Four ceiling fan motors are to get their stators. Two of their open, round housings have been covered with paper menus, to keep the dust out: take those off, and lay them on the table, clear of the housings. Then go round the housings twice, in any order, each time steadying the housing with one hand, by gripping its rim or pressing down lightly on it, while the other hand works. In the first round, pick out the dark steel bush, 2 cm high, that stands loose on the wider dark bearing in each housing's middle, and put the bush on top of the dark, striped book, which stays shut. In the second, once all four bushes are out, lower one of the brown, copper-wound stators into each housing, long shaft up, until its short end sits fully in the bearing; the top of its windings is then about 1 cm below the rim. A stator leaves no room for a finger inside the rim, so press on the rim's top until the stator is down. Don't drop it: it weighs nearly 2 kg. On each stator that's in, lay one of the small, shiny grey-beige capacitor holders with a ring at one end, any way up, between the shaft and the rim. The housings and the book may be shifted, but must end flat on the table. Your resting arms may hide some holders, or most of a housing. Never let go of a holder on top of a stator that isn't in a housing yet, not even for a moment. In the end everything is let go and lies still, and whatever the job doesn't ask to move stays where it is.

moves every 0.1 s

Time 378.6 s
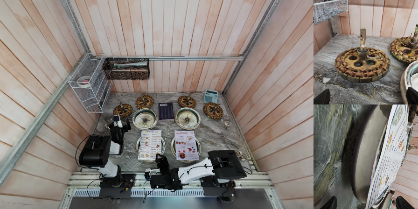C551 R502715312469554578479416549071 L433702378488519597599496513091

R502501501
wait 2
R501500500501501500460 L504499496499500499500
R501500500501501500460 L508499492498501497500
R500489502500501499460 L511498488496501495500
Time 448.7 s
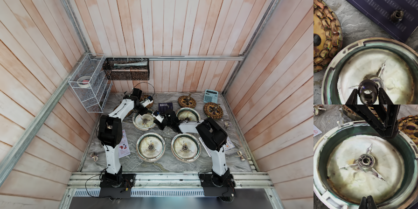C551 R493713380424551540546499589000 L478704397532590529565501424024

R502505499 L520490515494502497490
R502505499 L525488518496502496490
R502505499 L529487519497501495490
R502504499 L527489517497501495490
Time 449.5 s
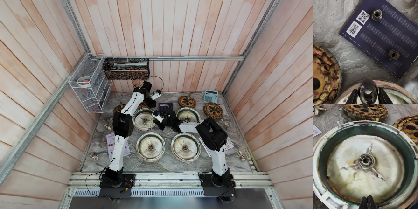C551 R493713380424551540546499589000 L494702410536590526562497422024

R505487497 L535515499
R506480496 L537515500
R516478491499501499500 L539518502502498499490
R525476488501502501500 L540519503503497501490
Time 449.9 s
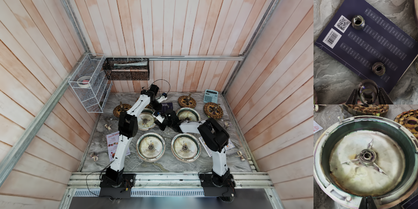C551 R494713378426555539547500588000 L505709407537590521561494421024

R531475485503503503500 L539518503504497501490
R521470494506503505500 L528512505504497501490
R519454504511504509500 L528512505504496501490
R517444509514504512500 L527509506504496501490
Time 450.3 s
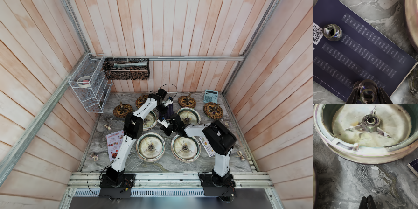C551 R507720369433565537551504586000 L516716404533592522562496421023

R520445508514505512500 L528508506505496501490
R513446512515504512500 L525508504504497501490
R507446515515503512500 L515507504503497500490
R505447517514502511500 L506504508503497499490
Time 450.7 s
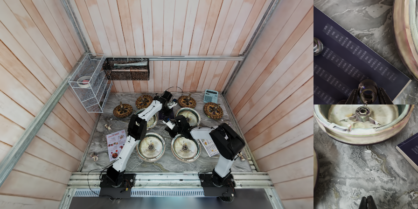C551 R515718367435565540555503583000 L524720403531592523562498422023

R505447518513502511500 L501502510503497499490
R503449518513502510500 L500503509503498499490
R502453515512501510500 L499505507
R501456513511501509500 L499507507
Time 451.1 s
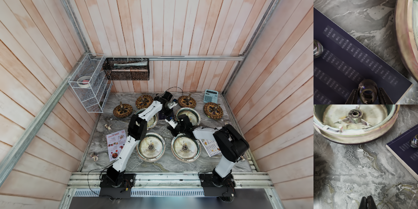C551 R519716368436564543558503581000 L524722403531592524563499422023

R501456513511501509500 L499504507
R501454514512501509500 L500502508502498498490
R500454514512500509500 L500503507
R497455514512500509500 L499502506
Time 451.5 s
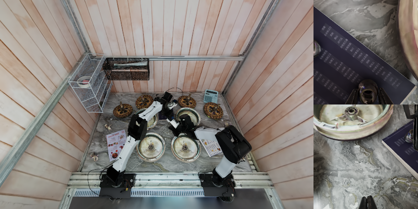C551 R522715368438565543560504580000 L524723403531592524563499422023

R494457514513499509500 L500500506
R492457514513499510500 L500500506
R492457514513499510500 L500500506
R491456515513499510500 L499500507
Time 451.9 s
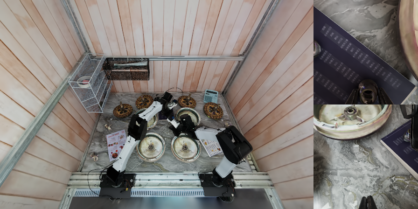C551 R522714368437564544560503580000 L524723404531592524563499423023

R491458514513499509500 L500500506
R491467511510498508500 L500500504
R493479508507498505500 L499501502
R495488506504499503500 L498501501
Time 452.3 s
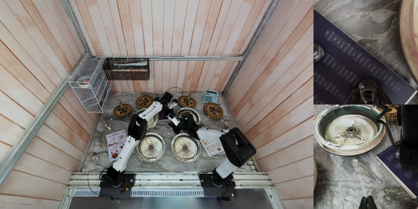C551 R521706370433556549559500581000 L525722405532591526564499423023

R496493505503499502500 L498501500
R498496503 L498501500
hold
hold
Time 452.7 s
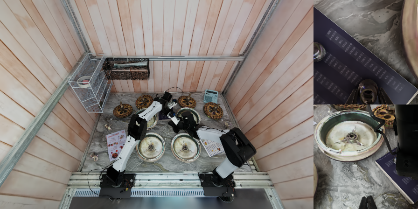C551 R520704372432554550559499581000 L525723405532591526564499423023

R501503500
R501502500
R500502500
R500502499
R500503499
R500503499
R501503499
R500503499
R501503499
R501503499
R501503499
R500503499
R515500502497504498540 L500499500500500500515
R529496506495507496540 L500499500500500501515
R529495506495507496532 L500499500500500501514
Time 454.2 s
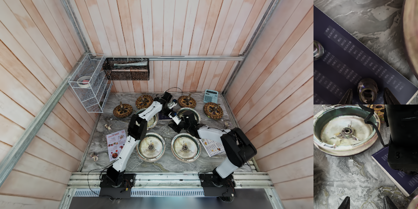C551 R523706372434557550561501579039 L524723405532591525564499423036

R532487509496507496507 L498484499
R533485510496507496500 L496470497
R526489507496506497500 L496471498
R530492507495507496500 L497463490504500496500
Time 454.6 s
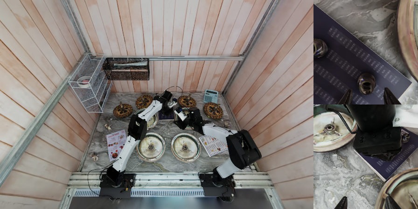C551 R535703377442562553569502573045 L524720404531592524564499423036

R532495507493507495500 L498458482507500493500
R525494506495505496500 L499457485508500492500
R530495509495507496500 L513442489515499485500
R532499508493507495500 L522441489518499481500
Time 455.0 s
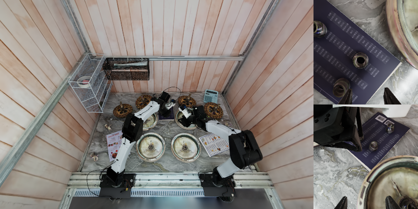C551 R544702380448567553574504567045 L519715396533591526565498424036

R524499505495505496500 L518456487514499484500
R527503508494507495500 L529459484516500483500
R528510507492507493500 L536462482518500480500
R523510506493506494500 L529468483514500484500
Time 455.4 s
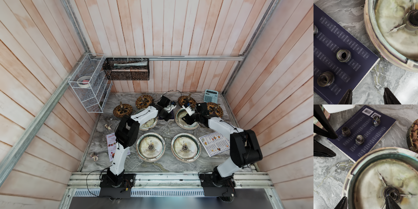C551 R552702384454572553578504562045 L524712388541585533565497424036

R523512507493507493500 L535467485516499483500
R520514505493507493500 L537466490518498482500
R519513506493507493500 L533471487517498484500
R517512505494506493500 L533473488516498485463
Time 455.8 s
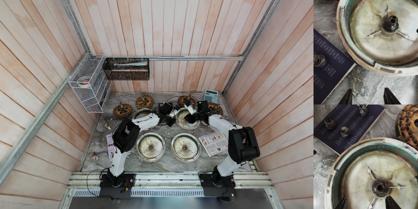C551 R557705386462577551582503557045 L532712380550578539565497424027

R514510503495505494500 L529471495515498486463
R511509502496505495500 L524471498514497487483
R509508502496504495500 L520471500512497489500
R509507502497504496500 L517471500511498490500
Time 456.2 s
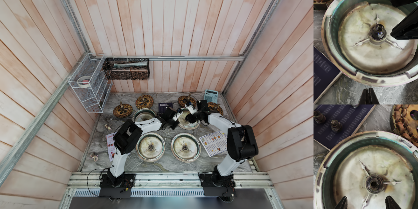C551 R559707387467580549584501554045 L538713378553572545565498424000

R508505503497504497500 L515471499510498490500
R507505502498504497500 L513474498510498491500
R507505502498504497500 L513476497509498492500
R507505502498503497500 L514475496509499492500
